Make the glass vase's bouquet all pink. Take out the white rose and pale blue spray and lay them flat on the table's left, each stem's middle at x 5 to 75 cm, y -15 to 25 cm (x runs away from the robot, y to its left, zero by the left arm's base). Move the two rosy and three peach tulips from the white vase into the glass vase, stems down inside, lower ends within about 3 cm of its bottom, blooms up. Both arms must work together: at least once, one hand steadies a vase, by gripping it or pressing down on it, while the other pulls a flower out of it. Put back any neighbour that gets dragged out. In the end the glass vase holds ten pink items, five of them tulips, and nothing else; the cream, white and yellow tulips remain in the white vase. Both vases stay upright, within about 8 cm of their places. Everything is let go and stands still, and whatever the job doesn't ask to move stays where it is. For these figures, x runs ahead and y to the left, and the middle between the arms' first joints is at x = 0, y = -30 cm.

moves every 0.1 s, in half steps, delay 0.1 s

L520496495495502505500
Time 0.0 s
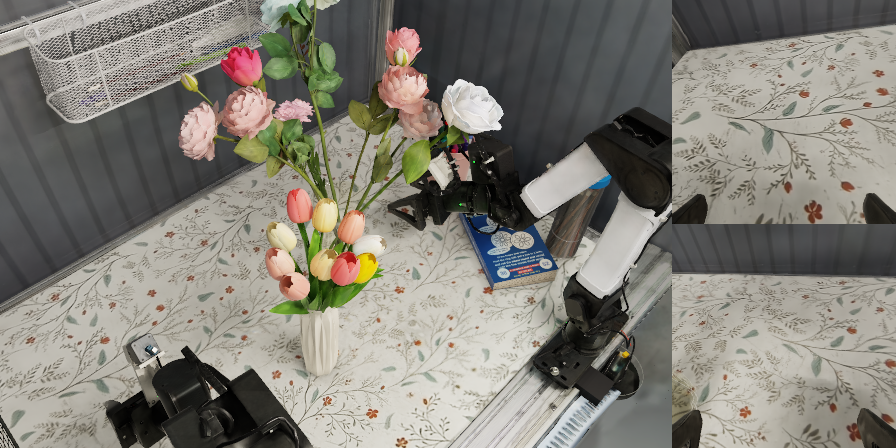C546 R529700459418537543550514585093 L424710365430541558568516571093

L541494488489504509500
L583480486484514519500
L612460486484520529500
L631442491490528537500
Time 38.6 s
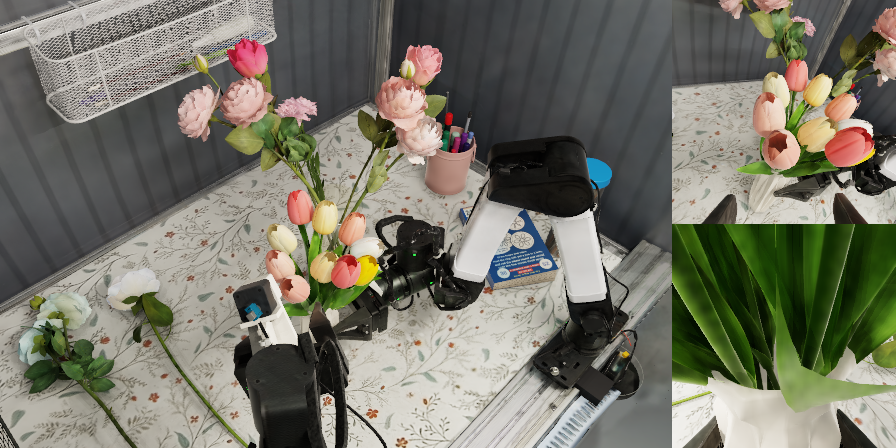C546 R490694382412504452452501588060 L487647354495525597595470513057

L495510555
L497504549
L496498545
L496498543
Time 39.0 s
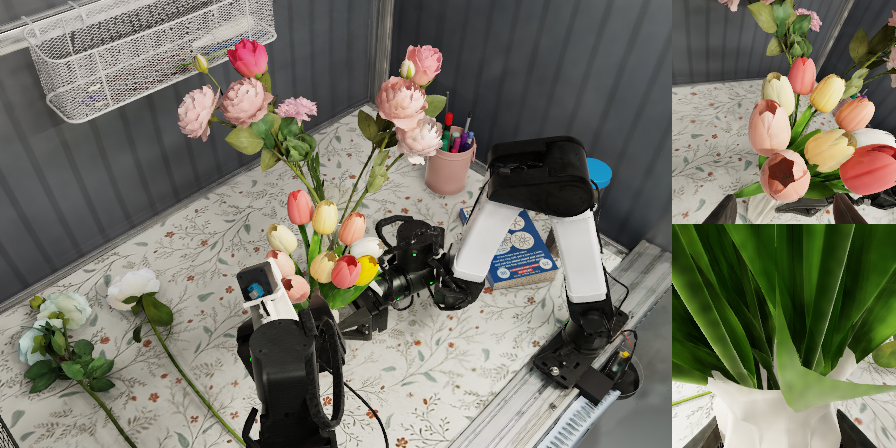C546 R490694382412504452452501588060 L486651363495526596595470513057

L497504534500500500500
L499512527498502499500
L500508516498500499490
L500502508500500500490
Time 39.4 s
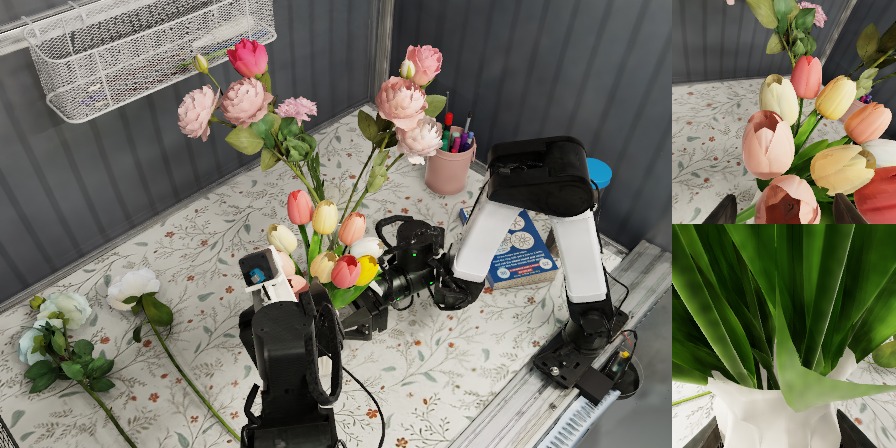C546 R490694382412504452452501588060 L486654368495528596594470514055

L499496504500500500481
L499500502500500500487
L499496502500500500460
L498494501500500500464
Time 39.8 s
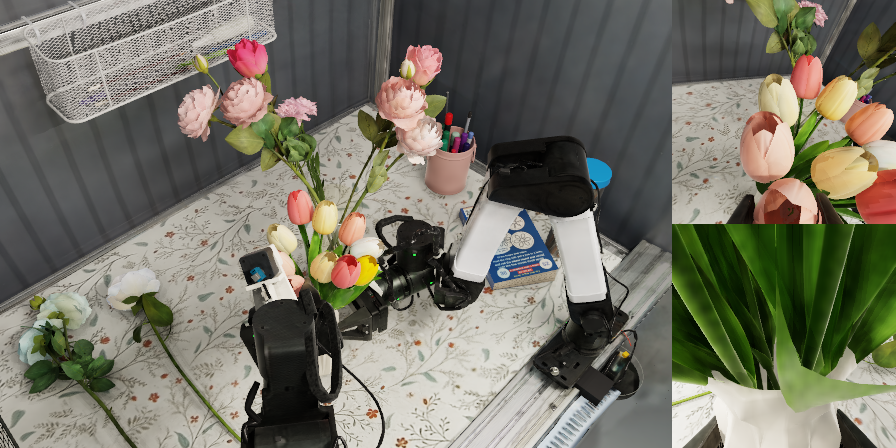C546 R490694382412504452452501588060 L486654369495528596594470514030

L498494501500500500475
L499494502500500500475
L499494502500500500476
L499494502
L498494501
L498494499
L500494500
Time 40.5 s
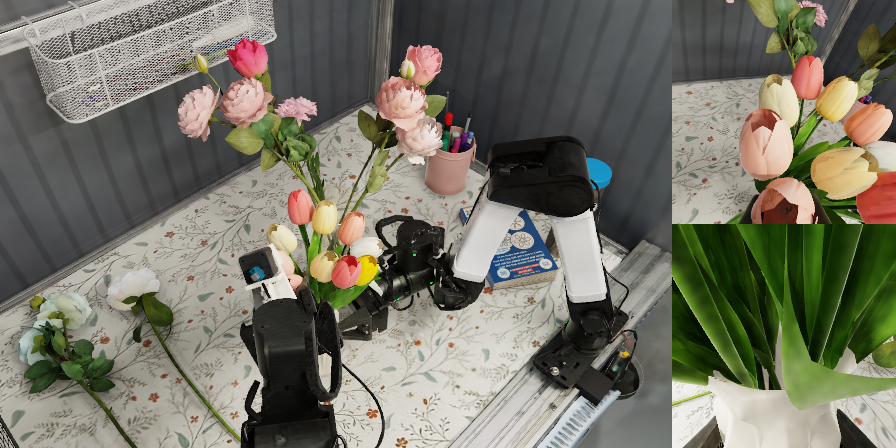C546 R490694382412504452452501588060 L486654369495528596594469514024

L501496498
L500496500
hold
hold
hold
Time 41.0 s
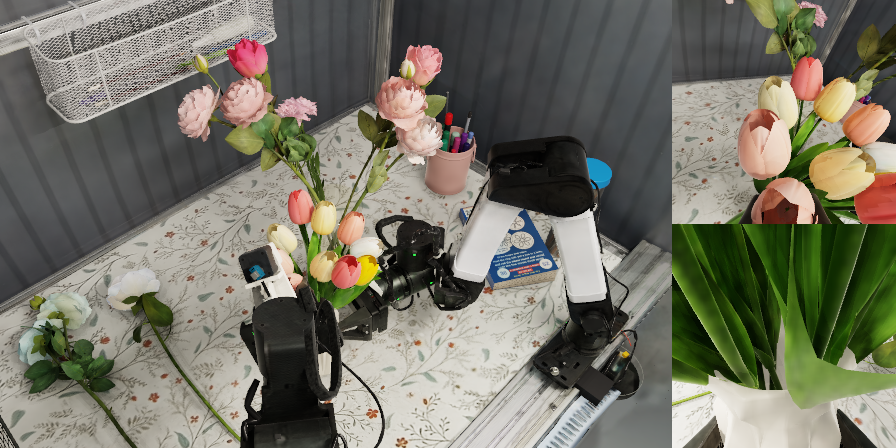C546 R490694382412504452452501588060 L486653369495528596594469514024

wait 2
L504494495494506500490
L505490491485510500490
L503466488484512500490
L501452488482514499490
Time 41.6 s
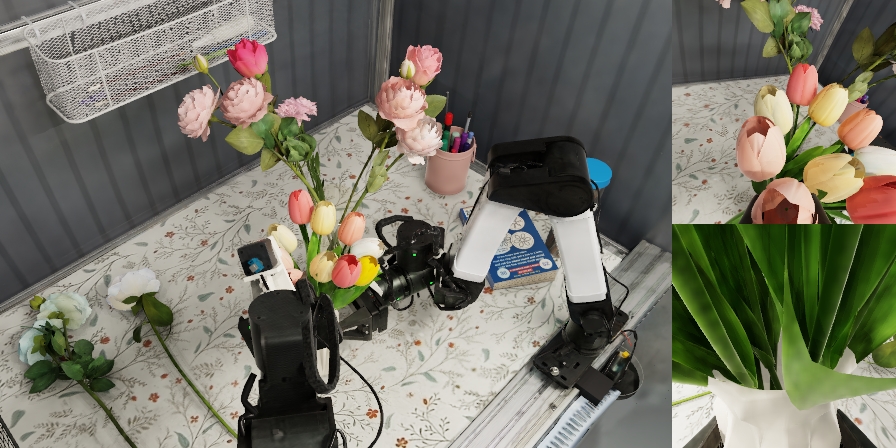C546 R490694382412504452452501588060 L486649369497529596595470512024

L500438492483514495490
L498430493481512493490
L493426494484510489490
L490426493487508486490
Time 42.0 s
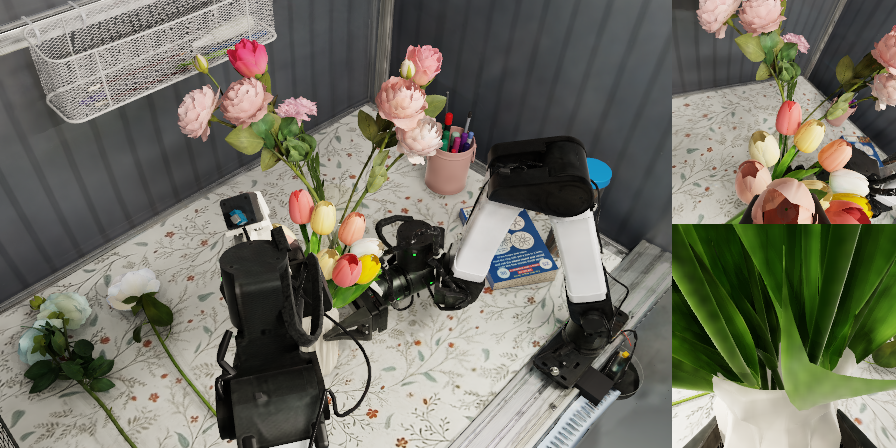C546 R490694382412504452452501588060 L484633369501532595595470510024

L484428483491506481490
L483426479493504479490
L484424469498504479490
L485426463498504477490
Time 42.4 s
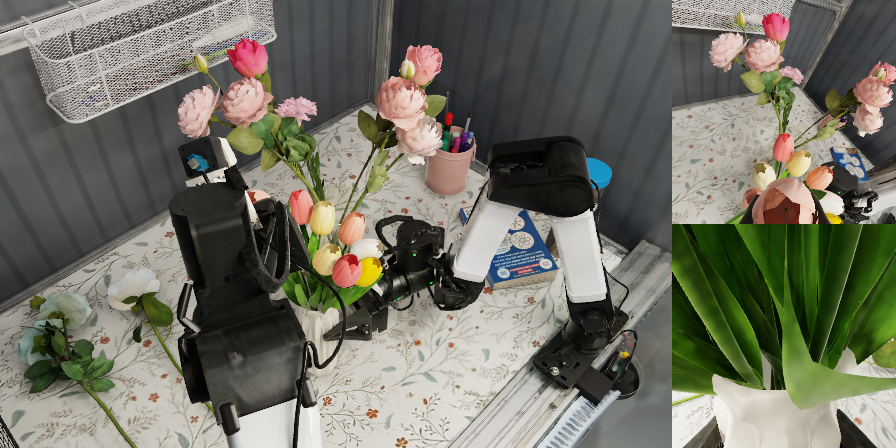C546 R490694382412504452452501588060 L478615368501531595593465510024

L487432457499504475490
L488436453499504473490
L493422452507506475490
L492406454515506477490
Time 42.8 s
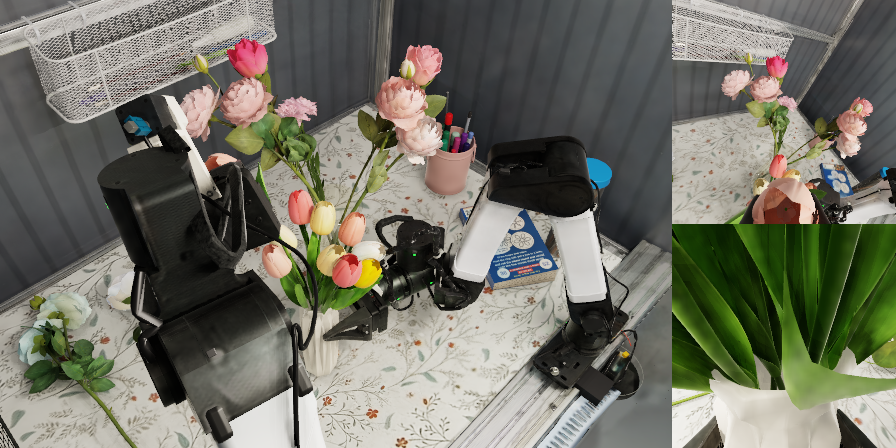C546 R490694382412504452452501588060 L472597360499524597591460511024

L486384467525508490490
L479374480532508503490
L479408530531518529490
L478440573527526551490
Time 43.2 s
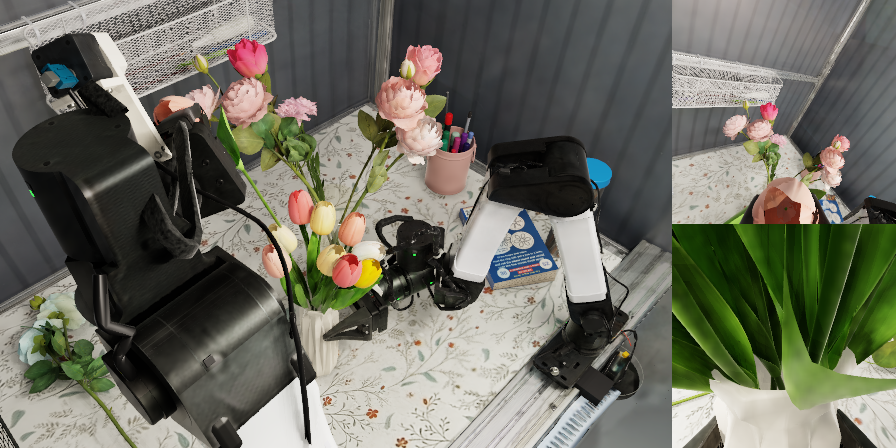C546 R490694382412504452452501588060 L467575354497507600592462506023

L486498610515530552490
L488532625505526549490
L500550604499522533490
L504546574497516520490
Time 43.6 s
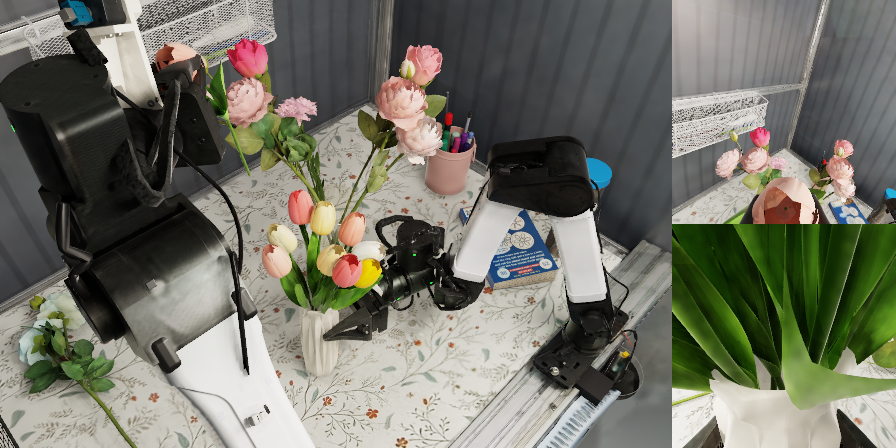C546 R490694382412504452452501588060 L466574369512501599598482488023

L502526538499508512490
L499512518500502506490
L497508512
L495510511
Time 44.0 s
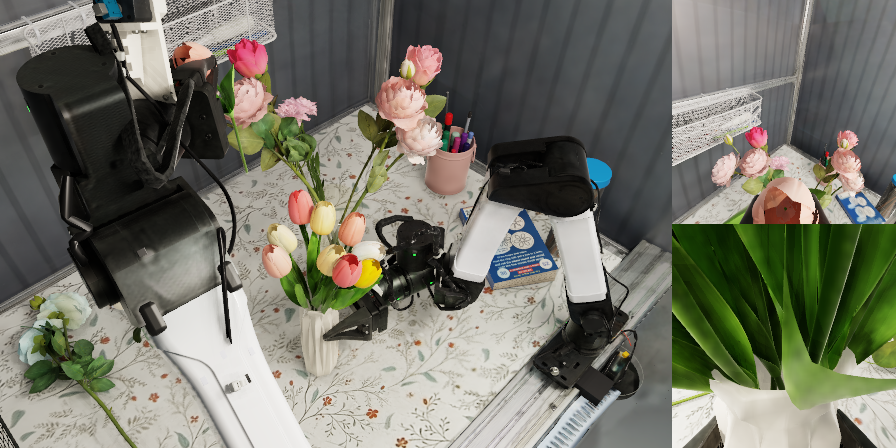C546 R490694382412504452452501588060 L467578375517503598598489483023

L495512509
L495512509
L495512509
L498508506
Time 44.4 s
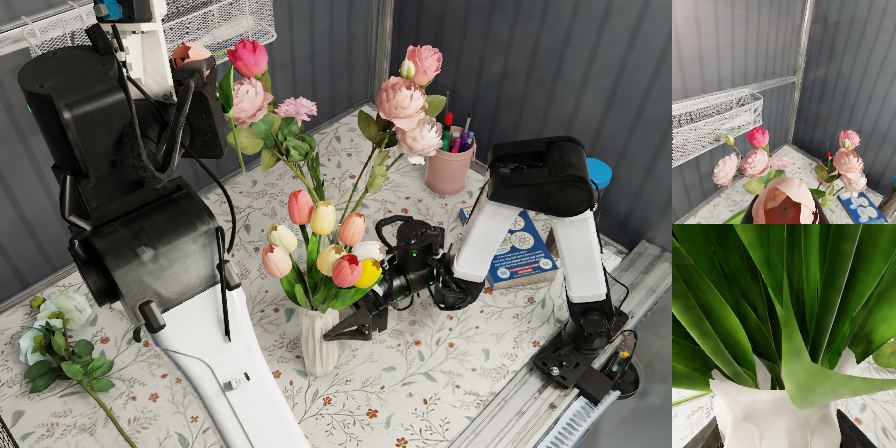C546 R490694382412504452452501588060 L467578376517503599598489484023

hold
hold
hold
hold
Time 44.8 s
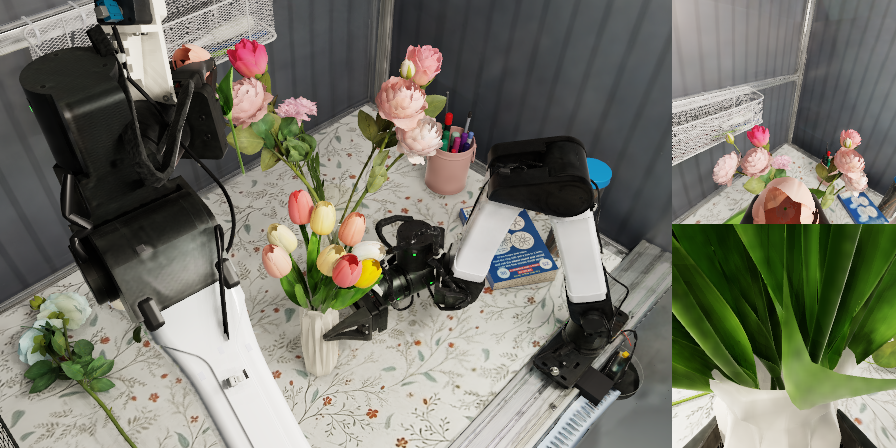C546 R490694382412504452452501588060 L467579376517504599598489484023

hold
L505502518501502496506
L513506537503502490500
L525518561500504484500
L529528575496504478500
L531536581492502477500
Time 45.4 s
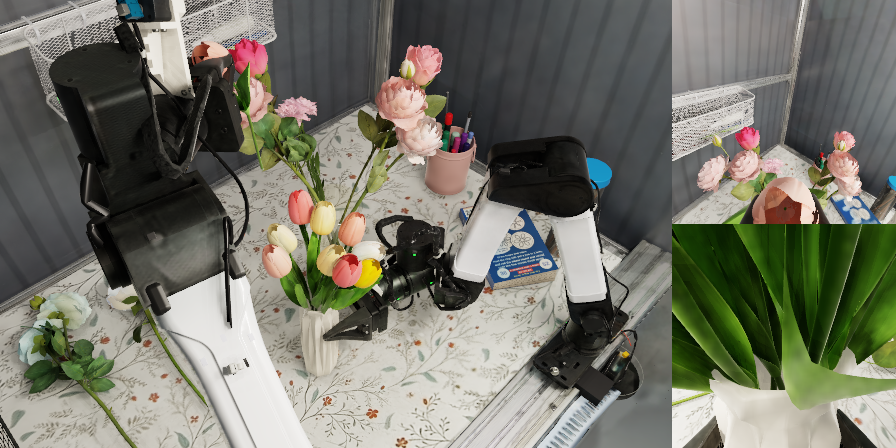C546 R490694382412504452452501588060 L471582382521503598597485480023

L530546587488500476500
L526558584484498477500
L524564579481496480500
L519566567478492488500
